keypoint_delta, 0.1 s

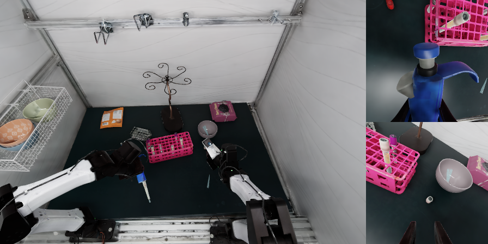R 126 773 453, -33 54 78, 80 -27 53, 27. L -209 744 346, 23 91 36, 92 -32 23, 32. Camera 876, -1 77 64, 100 1 0

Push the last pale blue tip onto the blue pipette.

R504489492492538445460534462 L498470498521468522581452551
